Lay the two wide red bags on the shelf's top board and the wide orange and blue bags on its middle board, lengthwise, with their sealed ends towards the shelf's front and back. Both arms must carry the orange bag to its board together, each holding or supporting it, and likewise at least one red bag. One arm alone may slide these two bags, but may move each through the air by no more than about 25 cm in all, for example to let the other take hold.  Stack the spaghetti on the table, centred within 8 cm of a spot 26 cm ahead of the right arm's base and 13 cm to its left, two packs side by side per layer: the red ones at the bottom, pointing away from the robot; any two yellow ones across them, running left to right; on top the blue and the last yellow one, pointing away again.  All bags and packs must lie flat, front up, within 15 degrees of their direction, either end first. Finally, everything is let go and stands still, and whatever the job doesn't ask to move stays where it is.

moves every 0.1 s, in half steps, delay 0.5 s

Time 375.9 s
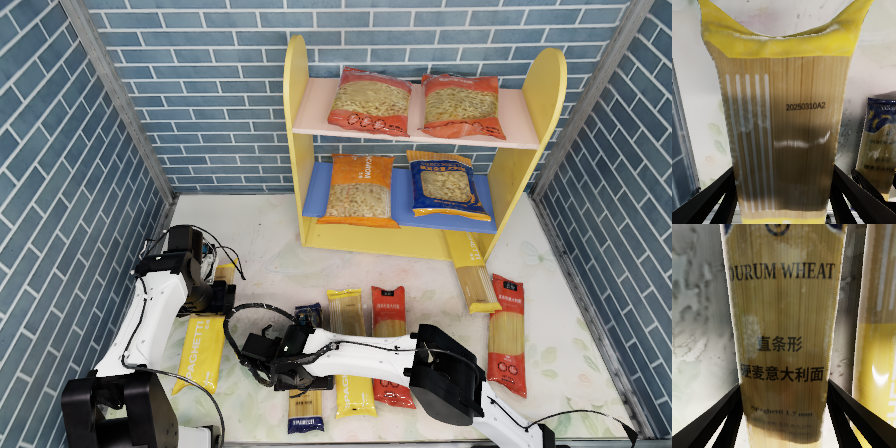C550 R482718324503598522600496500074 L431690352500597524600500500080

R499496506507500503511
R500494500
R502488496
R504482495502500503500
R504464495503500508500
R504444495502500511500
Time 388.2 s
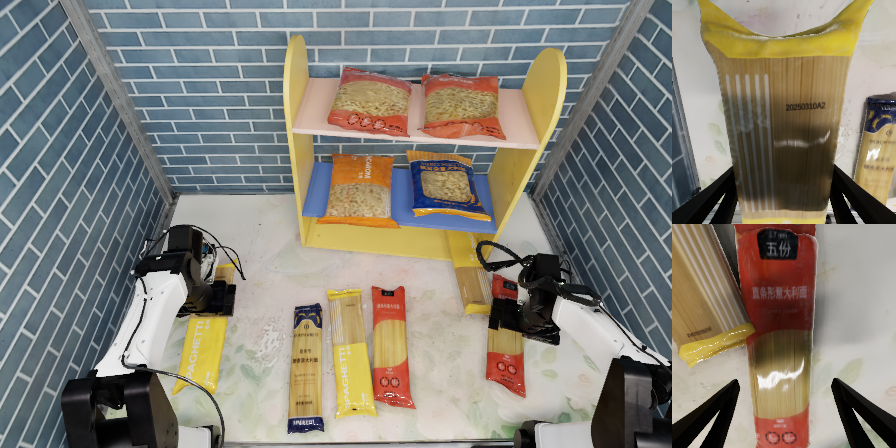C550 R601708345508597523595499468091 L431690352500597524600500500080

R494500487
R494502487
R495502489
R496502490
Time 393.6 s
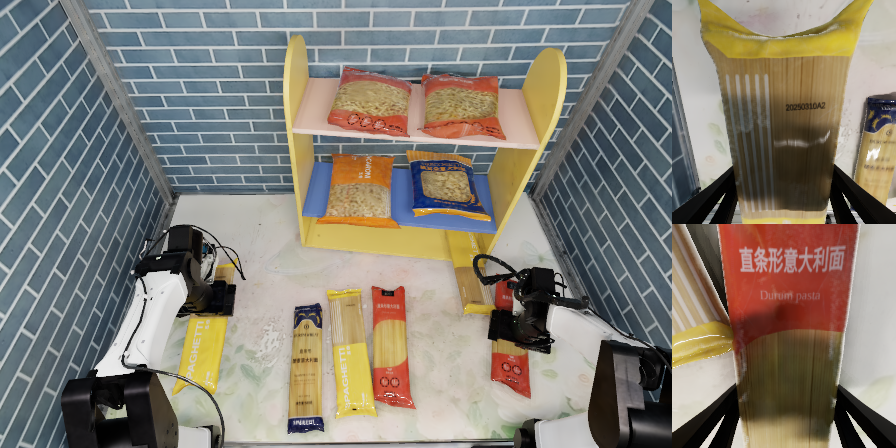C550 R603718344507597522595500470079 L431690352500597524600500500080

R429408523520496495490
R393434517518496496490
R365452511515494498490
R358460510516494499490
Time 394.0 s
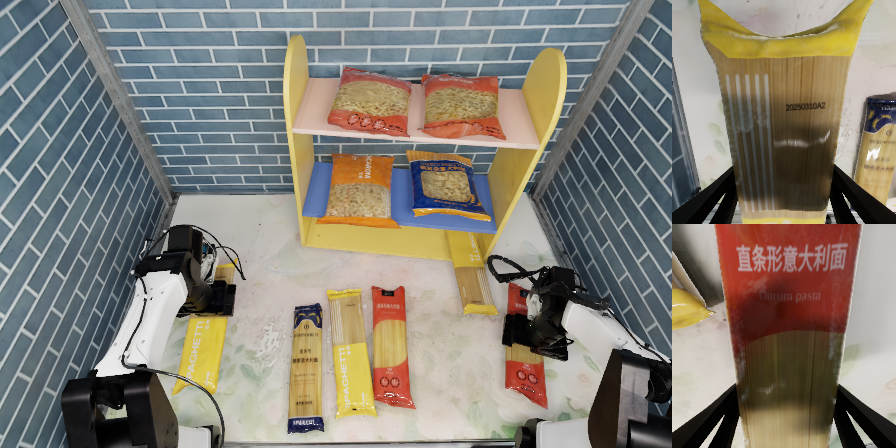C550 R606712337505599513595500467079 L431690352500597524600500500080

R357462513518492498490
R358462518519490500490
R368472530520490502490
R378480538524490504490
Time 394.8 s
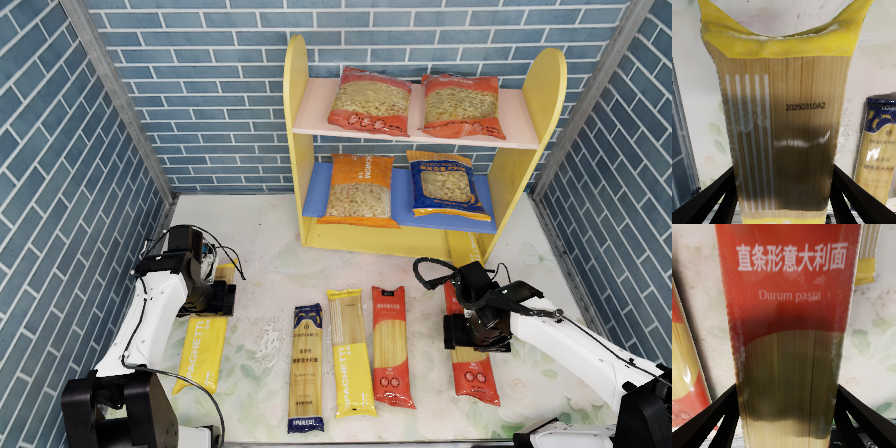C550 R568704335504599515600498492079 L431690352500597524600500500080

R501534525517504501490
R505522523515504502490
R501504528517504501490
R501500525514502500490
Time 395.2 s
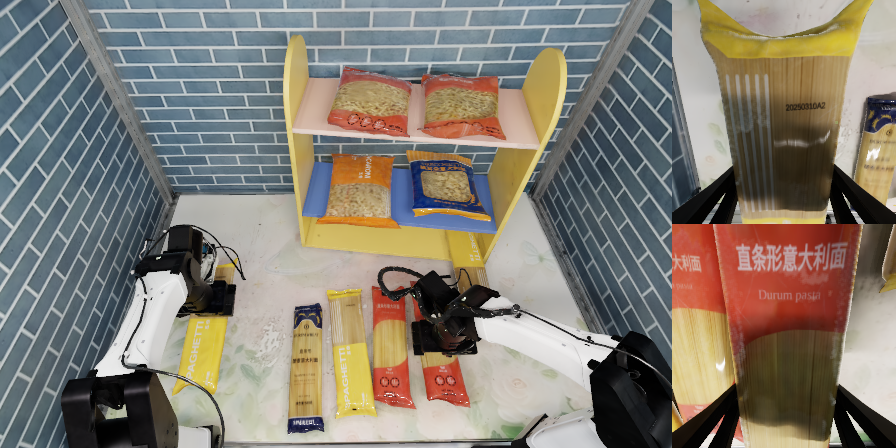C550 R554709336501598518600499498079 L431690352500597524600500500080

R501494521512502500490
R501494521512502500490
R501494521512502500490
R501494521512502500490
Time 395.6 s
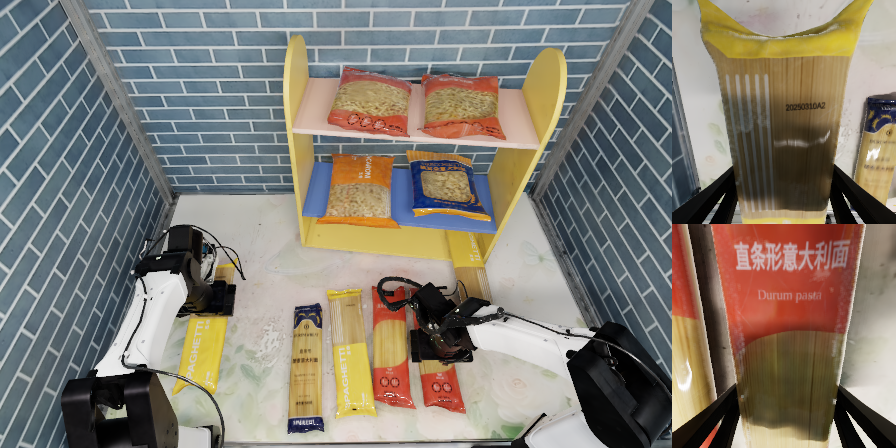C550 R555718336502598518600498498079 L431690352500597524600500500080

R501494521512502500490
R501494521512502500490
R501494521512502500490
R501494521512502500490
R500494519512502500514
R501494516512502500514
R500492512510502501510
R506494501506504499500
R505486497507504500500
R507478496511504503500
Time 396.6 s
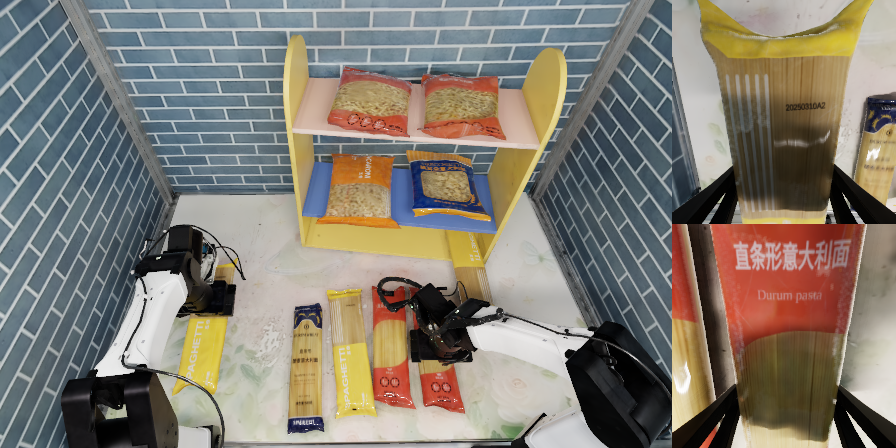C550 R555718336502598519600498497080 L431690352500597524600500500080

R506460494519502507500
R503440498525502513500
R499420506532502518500
R498412508534502521500
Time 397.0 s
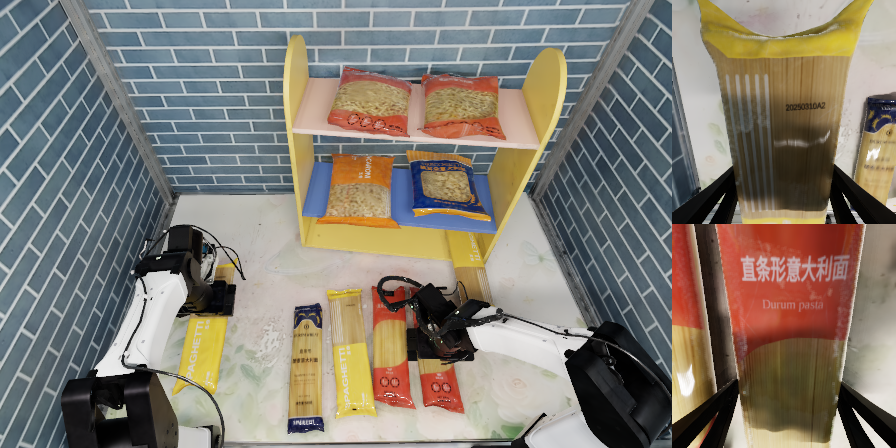C550 R554718337501598521600499497091 L431690352500597524600500500080

R490422504529504517500
R480434503523506511500
R451462500508508502500
R425474504498510497500
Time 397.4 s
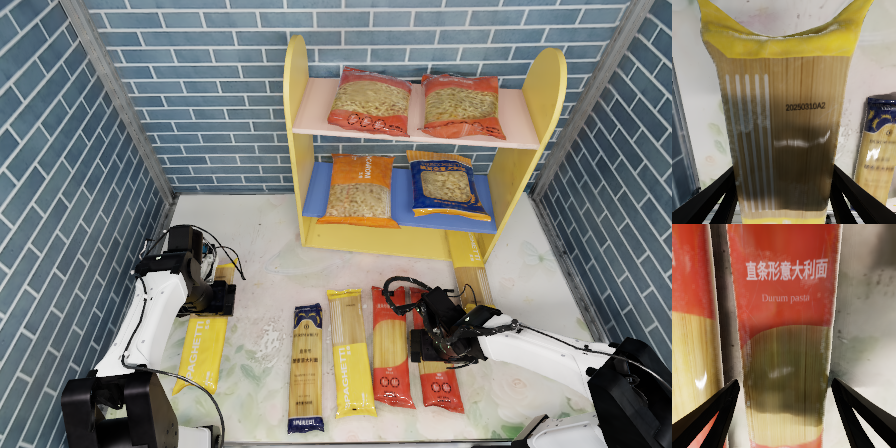C550 R555714336497596528600504497091 L431690352500597524600500500080

R395478513492508491500
R384482513488508489500
R383486509485506483500
R388488506486504481500
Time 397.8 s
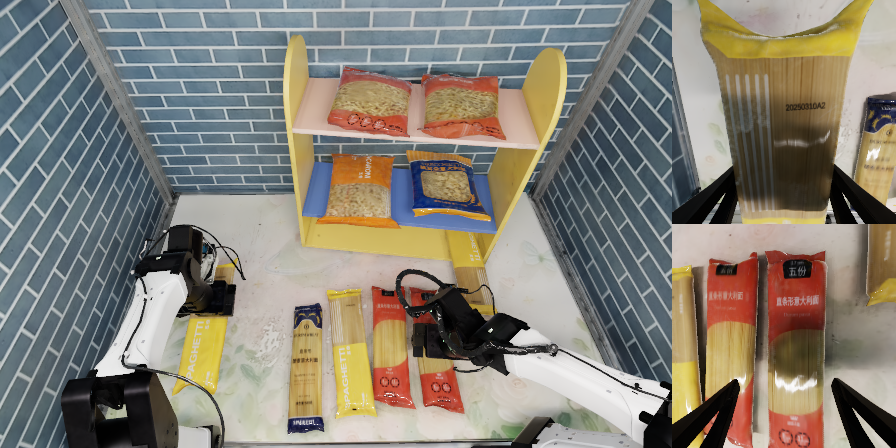C550 R552704336489591540599513498091 L431690352500597524600500500080

R392486508488504484500
R398486509490502487500
R422482511494504490500
R443482507497504492500
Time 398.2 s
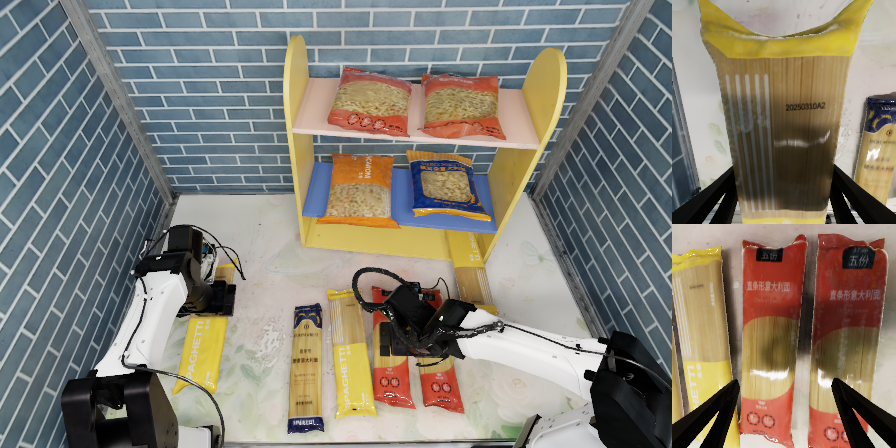C550 R534704337494594532600507499091 L431690352500597524600500500080

R478482499499504494500
R498482497
R507482496
R506482499
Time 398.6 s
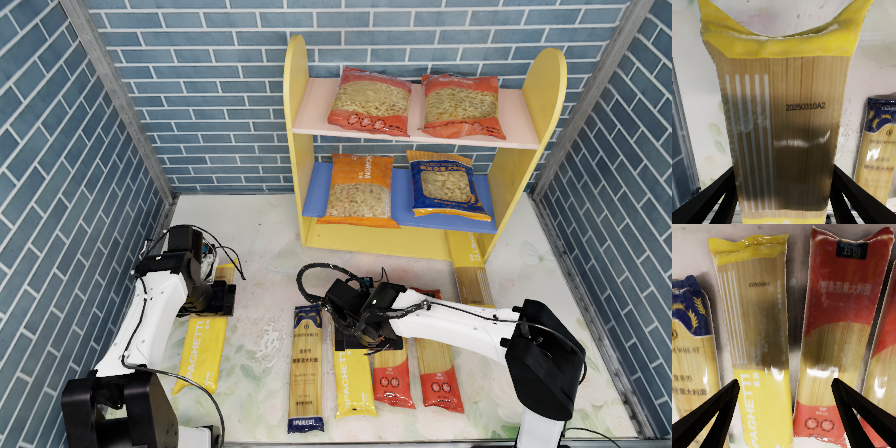C550 R512705340499597525600501501091 L431690352500597524600500500080

R503482501
R501482502
R499482503
R499484503
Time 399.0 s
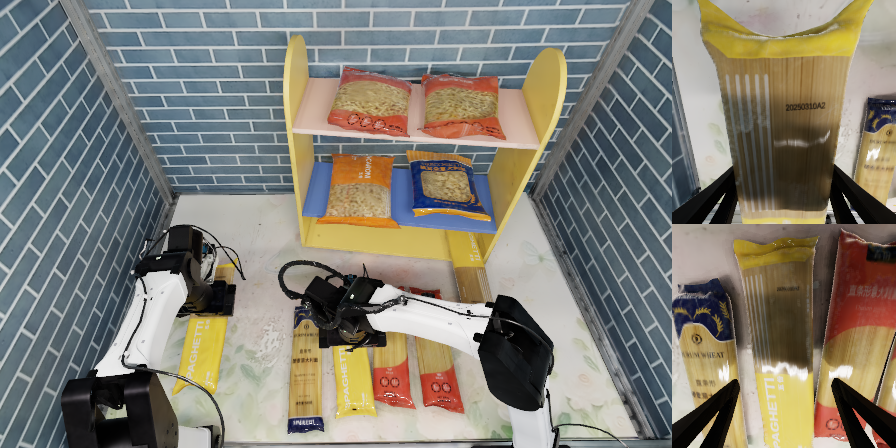C550 R507705341501597524600499500091 L431690352500597524600500500080

R500490500
R502494499
R500494500
R501494502
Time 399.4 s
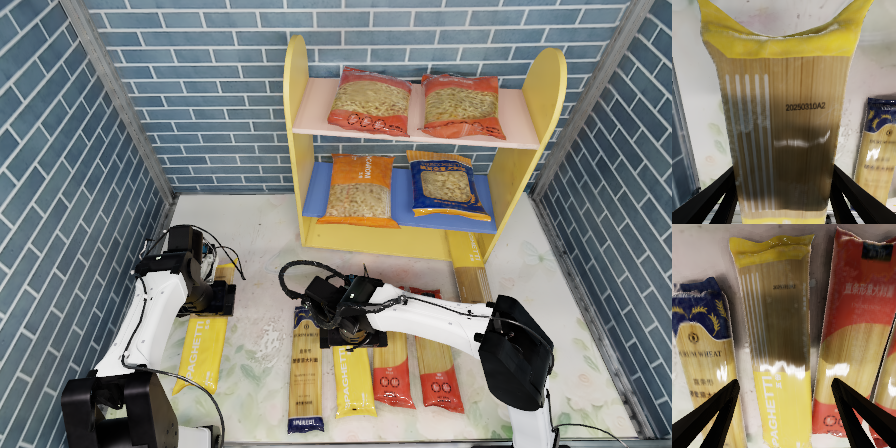C550 R507705340502597523600498499091 L431690352500597524600500500080

R501494502
R500494500
R498494501
R500496500
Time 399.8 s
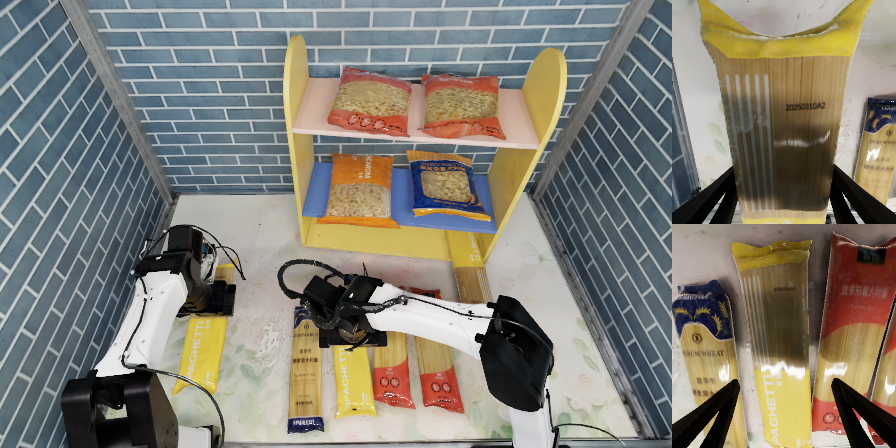C550 R507704340503597524600497499091 L431690352500597524600500500080

R498496501
R500496500
R500496500
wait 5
R496510505501496502500
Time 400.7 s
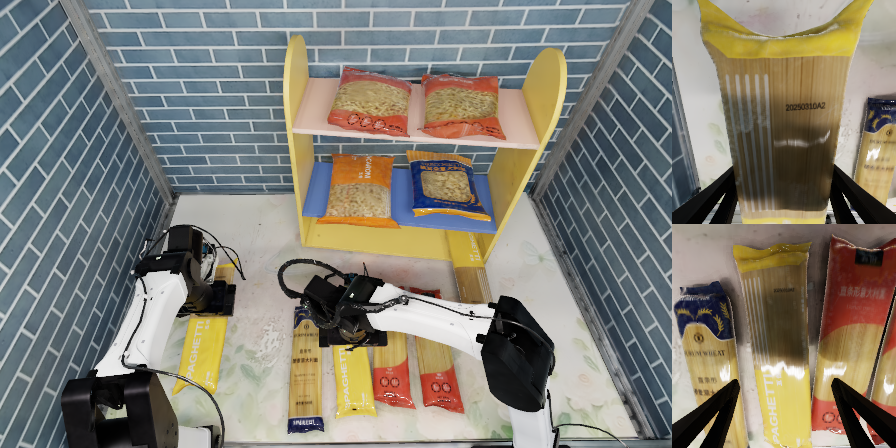C550 R507703341502597524600498499091 L431690352500597524600500500080

R491516508501492502500
R486536516502490503500
R483552522502488503500
R490570522500490500500
R494582520496494498500
R502590518494496494500
R508588514493498493500
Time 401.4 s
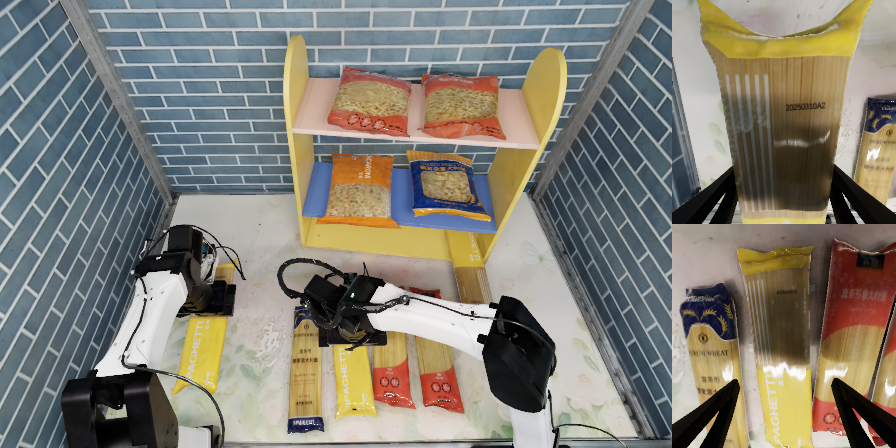C550 R507703341501597525600499500091 L431690352500597524600500500080

R510572508493498493500
R508556505492498495500
R505546504493500497500
R507542500492500495500
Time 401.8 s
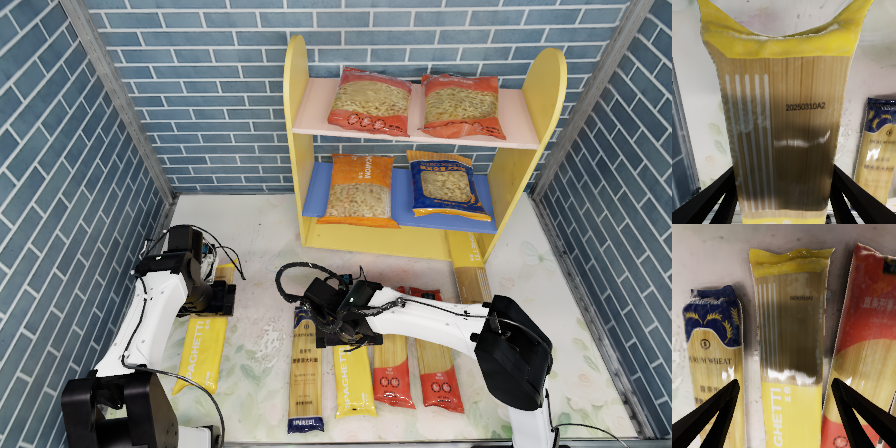C550 R505708343498596528600501505091 L431690352500597524600500500080

R508540497492500495500
R510540496491500494500
R510540496492500495500
R510540496491500494500
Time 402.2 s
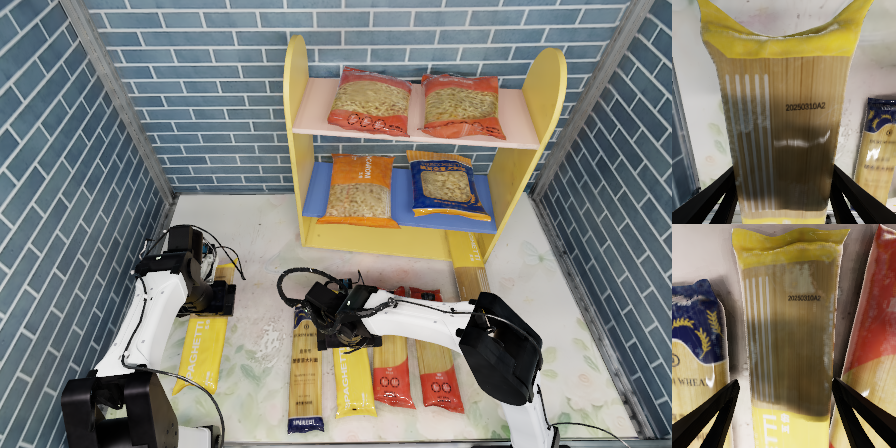C550 R505714345499596527600500505091 L431690352500597524600500500080

R510534496492500495500
R505520497
R501508497
R502508496
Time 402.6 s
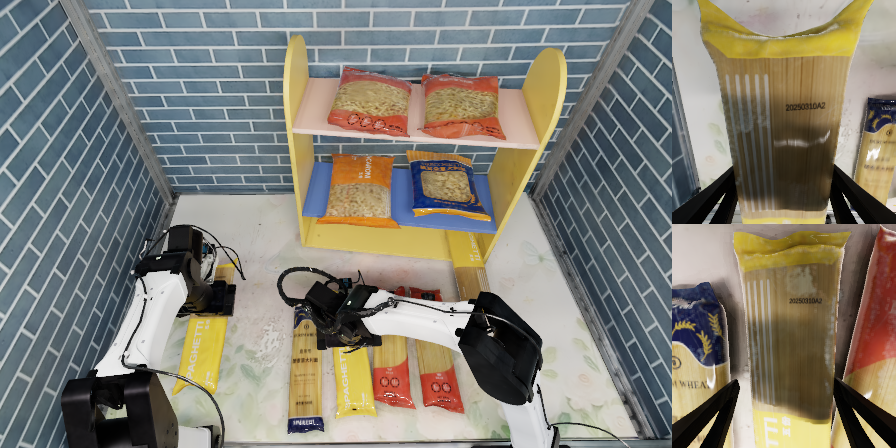C550 R505714345498596527600500505091 L431690352500597524600500500080

R502508496
R502508496
R502506496
R505506497
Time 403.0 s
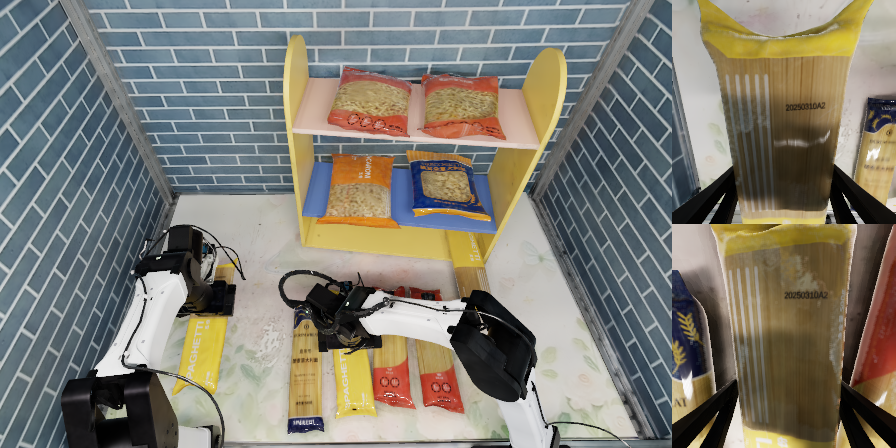C550 R506718345500597525600499504091 L431690352500597524600500500080

R505506497
R505506497498498497492
R504506495499498498492
R505504497500500496484
R505502497498500497484
R504502495498500497484
R504502495498500497484
R505502497498500497492
R505502497498500497492
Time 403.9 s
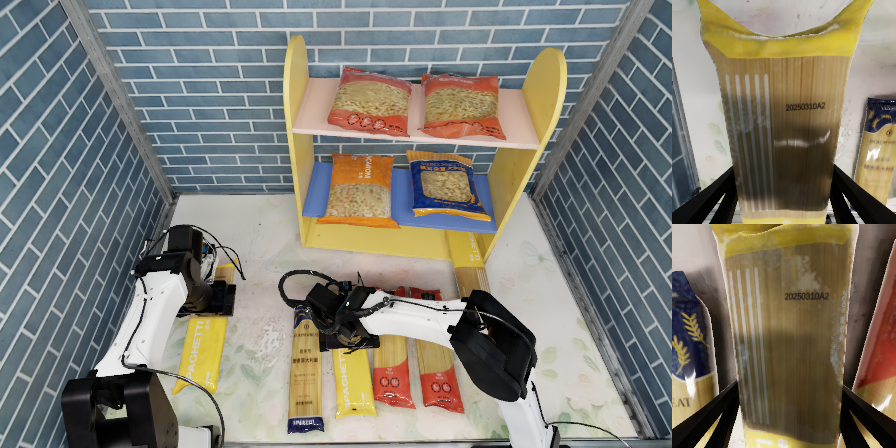C550 R505718345499597525600500505083 L431690352500597524600500500080

R505502497498500497492
R504502495
R505502497
R505502497
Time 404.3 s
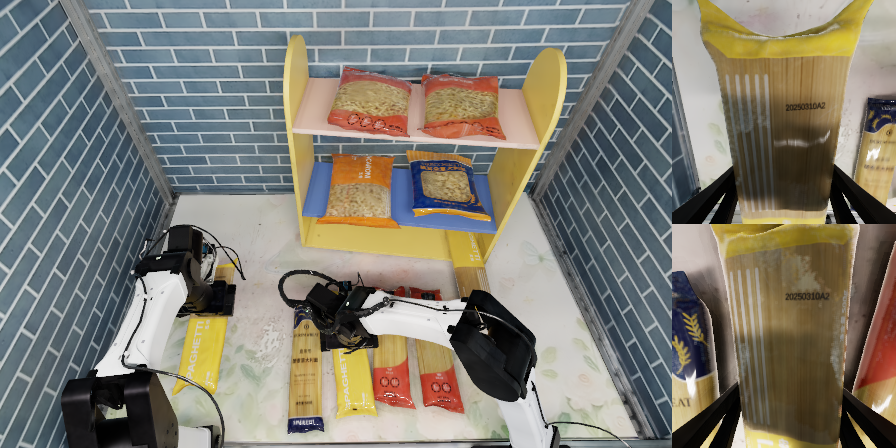C550 R505718345499597525600500505079 L431690352500597524600500500080

R505502497
R505502497
R509490492
R513478490496500493490
R511450491497494495490
R511422491500486496490
R521408485502454499490
R522396482503426505490
R536398471503392512490
R546402464506368517490
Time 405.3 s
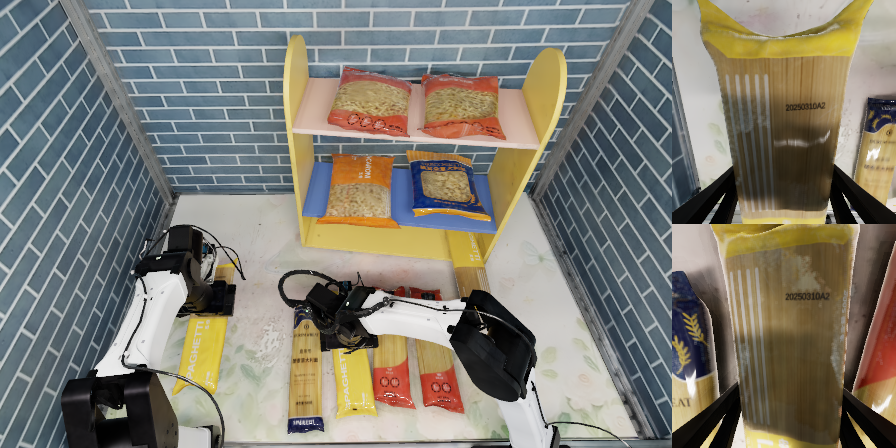C550 R505718345499597525600499505079 L431690352500597524600500500080

R558416464510358520490
R562430467513358520490
R563438468513364520490
R554438469512368523490
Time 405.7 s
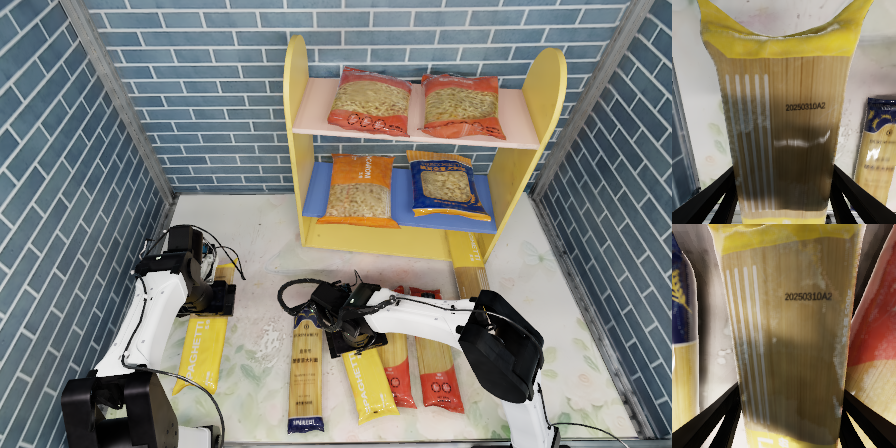C550 R511715341501598518596494527079 L431690352500597524600500500080

R538438479514388527490
R531442485514406527490
R515452493513432525490
R504458495513452520490
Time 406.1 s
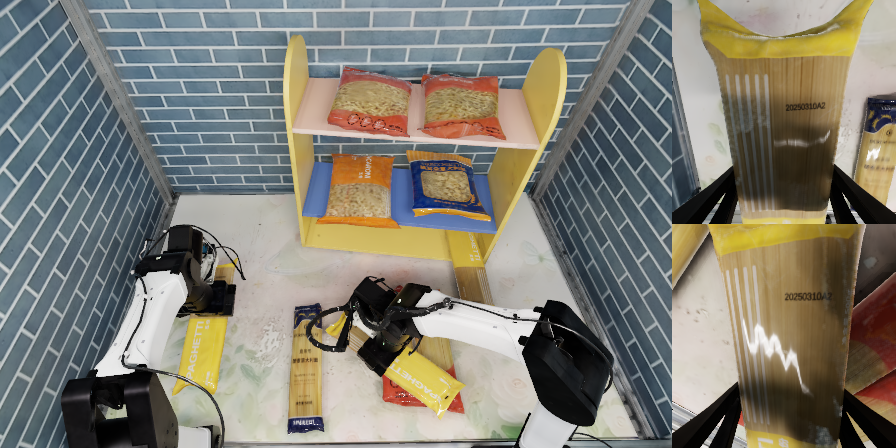C550 R526711332491599507562500578078 L431690352500597524600500500080

R488460500513470520490
R482458504513482520490
R479456508513490520490
R479456511514496519490
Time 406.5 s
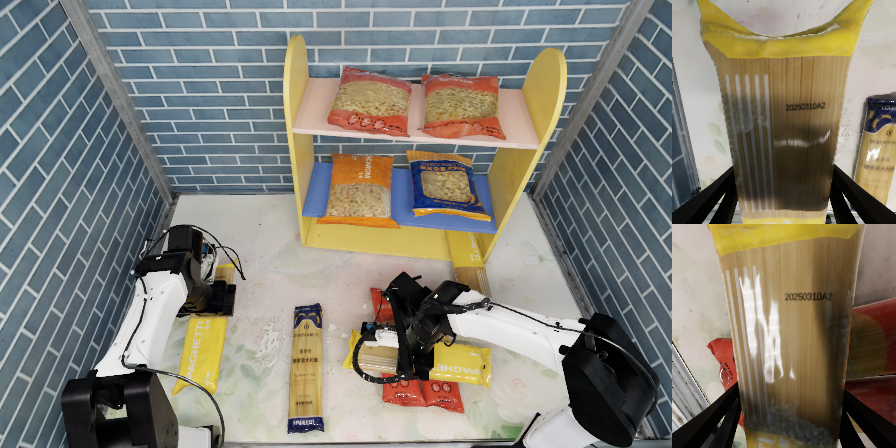C550 R537708327484599498518505598078 L431690352500597524600500500080

R479456511514498519490
R479456511513498518490
R481460512513498518490
R483472511508500514490
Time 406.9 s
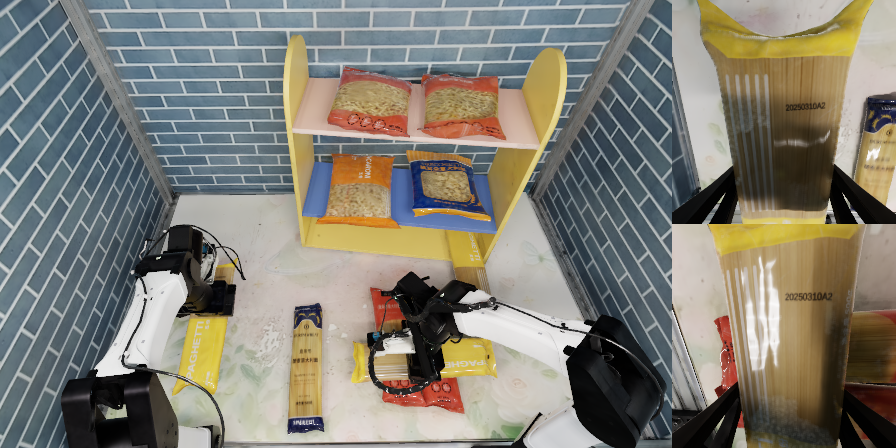C550 R539709326484598494502506600078 L431690352500597524600500500080

R487482510505500508490
R491492508
R494494509
R493498511
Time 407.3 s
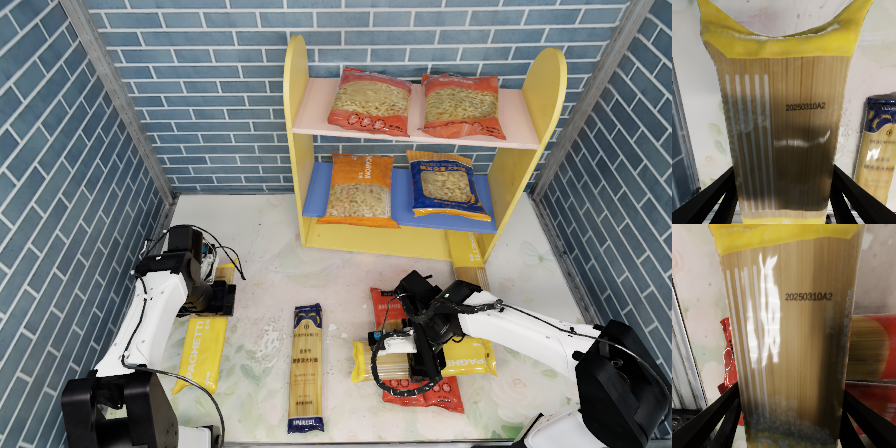C550 R538706326480598496501504600078 L431690352500597524600500500080

R493502511505500504490
R491512512505500504490
R490524514505500504490
R496536505
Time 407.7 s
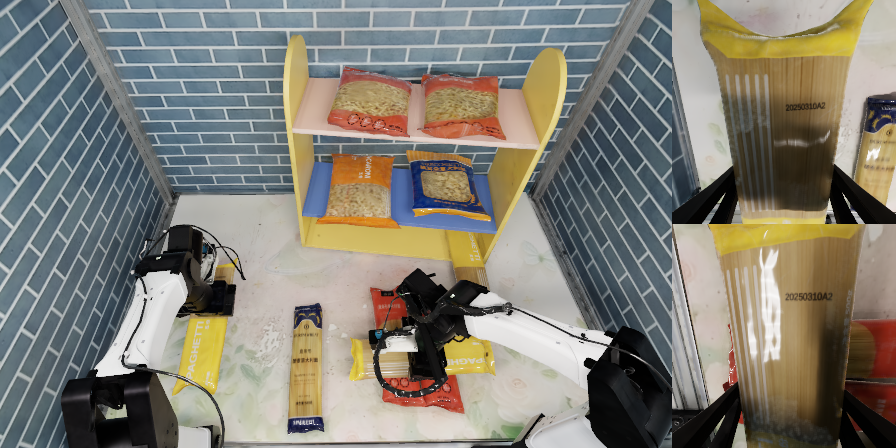C550 R537704326477597497500503600078 L431690352500597524600500500080

R503546498498500497490
R507546493494500494490
R507540493494500494490
R506530494
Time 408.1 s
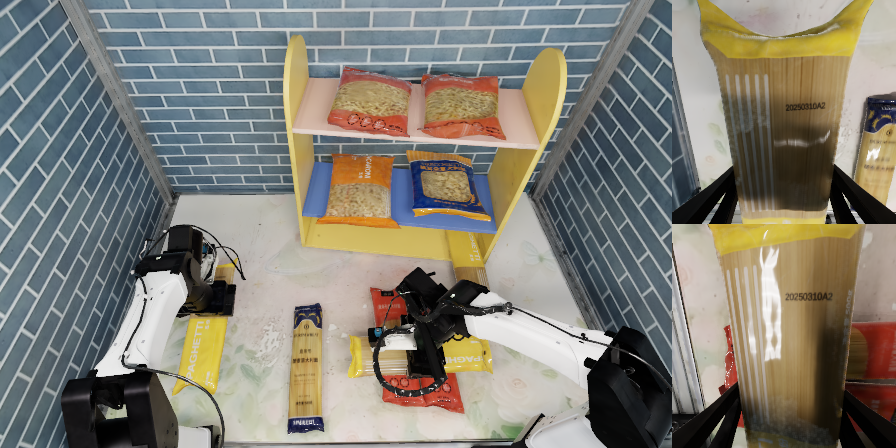C550 R536704327475597500500500600078 L431690352500597524600500500080

R506524494
R506522494
R506522494
R507522493495500496490
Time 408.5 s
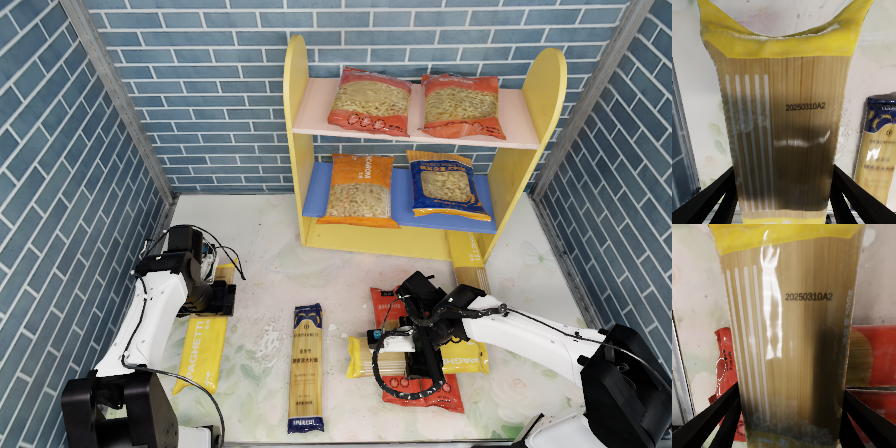C550 R536707328474597500500500600078 L431690352500597524600500500080

R507522493495500496490
R507520493495500496490
R504512495
R502504499
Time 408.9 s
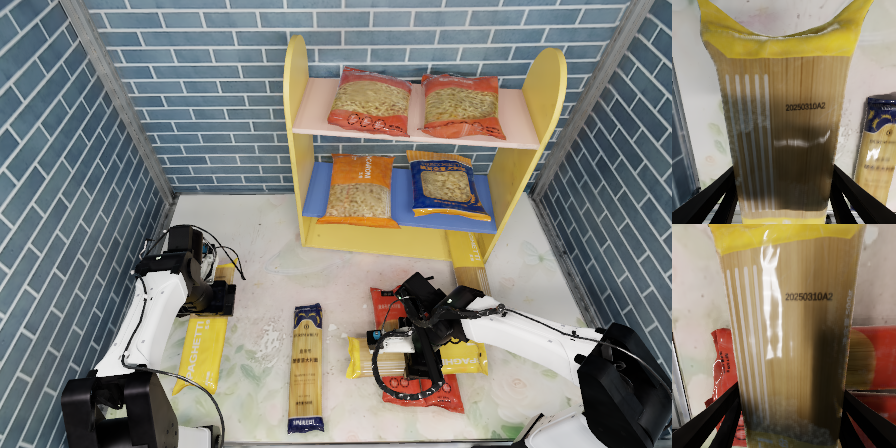C550 R536708328474597501500499600078 L431690352500597524600500500080

hold
hold
hold
R500504500
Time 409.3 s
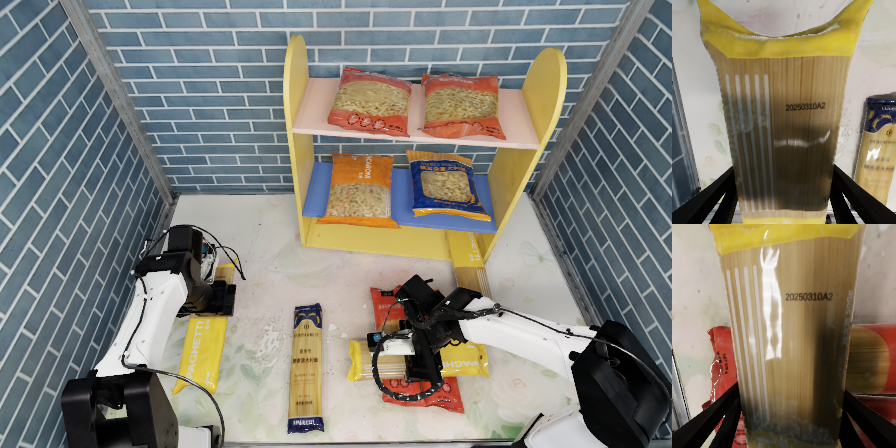C550 R536710327475597499500501600078 L431690352500597524600500500080

R500504500500500500514
R500504500500500500514
R500504500500500500511
R503504498
R507496496501500497500
R507488496504500500500
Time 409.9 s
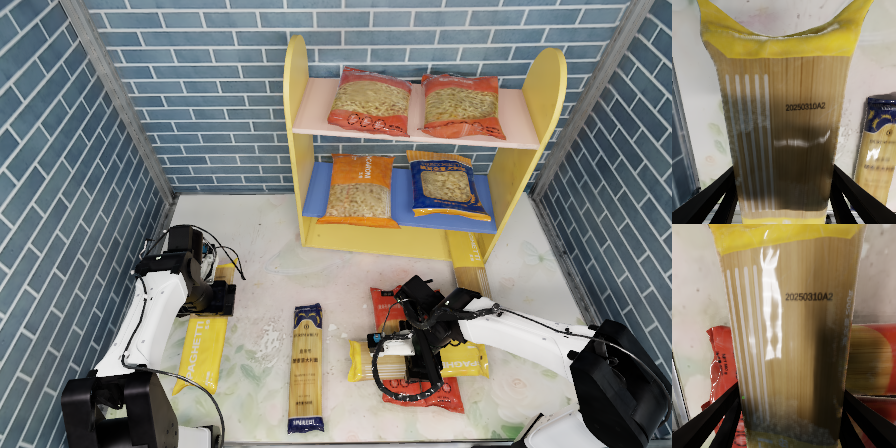C550 R536710327475597499500501600080 L431690352500597524600500500080

R507466496510500505500
R507446496516500511500
R507432496521502515500
R510430496524502516500
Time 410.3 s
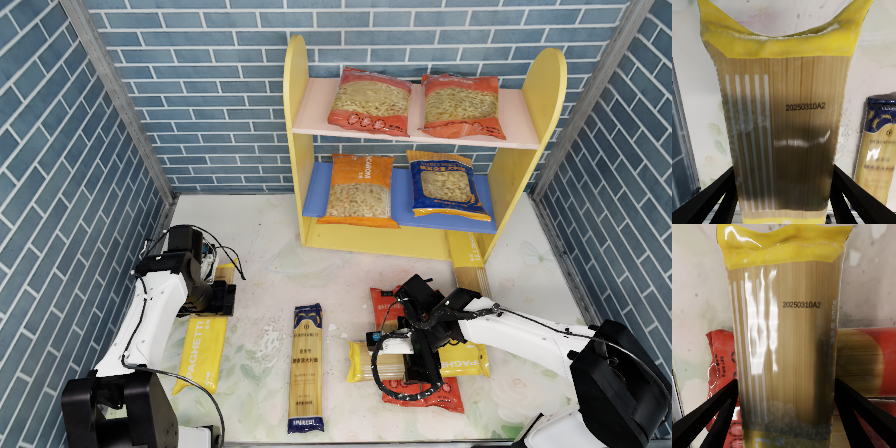C550 R535710328474596500500500600091 L431690352500597524600500500080

R521446518519522516500
R531460542516542518500
R558486589511578521500
R577500624509606525500
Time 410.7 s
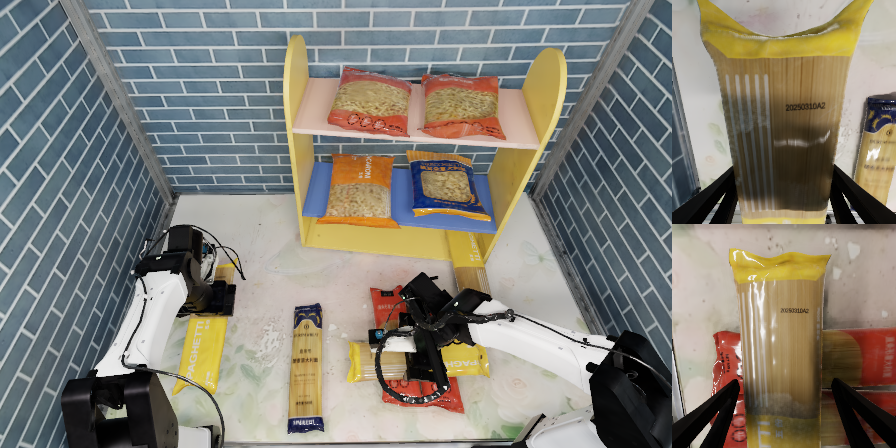C550 R535704329468595507500493600091 L431690352500597524600500500080

R607510643508626528500
R625512648510634531500
R643518632511634533500
R655520618511632533500
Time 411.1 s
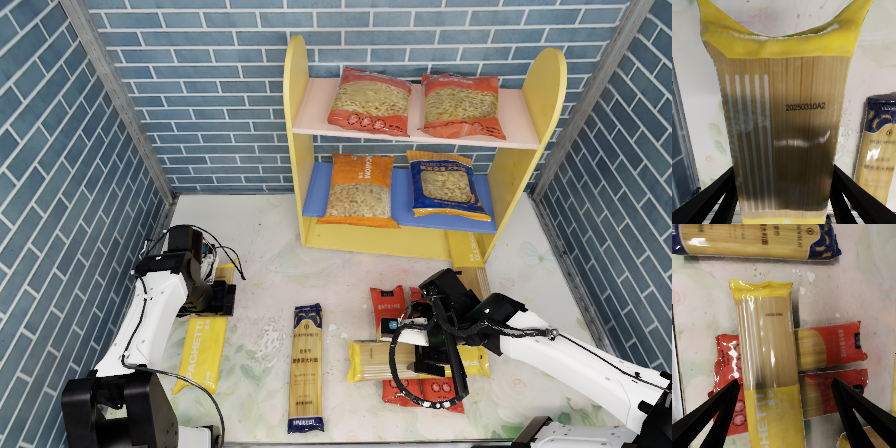C550 R538695332460589521512483598091 L431690352500597524600500500080

R651518592513618529500
R643514576513604525500
R610512552512578516500
R583508535509558511500
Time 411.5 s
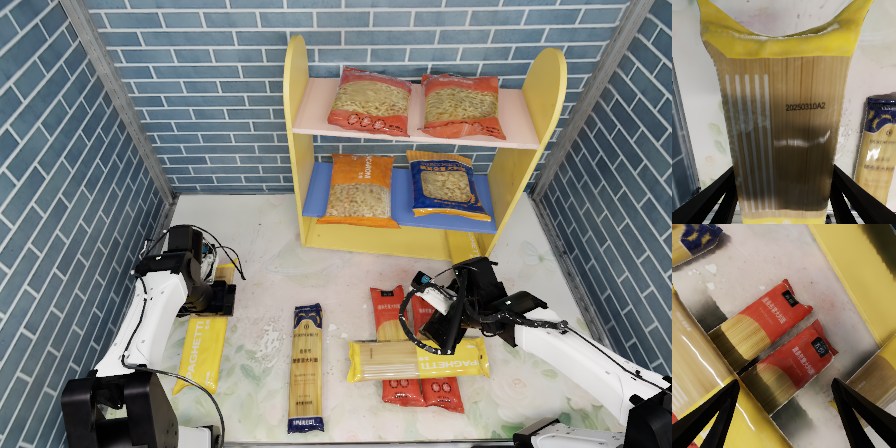C550 R555698351469584544568487573091 L431690352500597524600500500080

R545502524509536506500
R525498517508522502500
R515498512507514500500
R512500509505510497500
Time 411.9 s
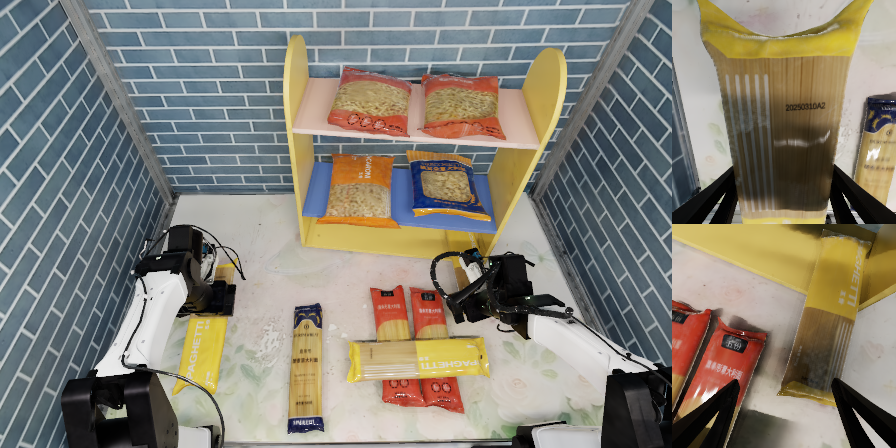C550 R579702364489581558597497523091 L431690352500597524600500500080

R512500509505510497500
R512500509503508498500
R510500505503508498500
R508500505
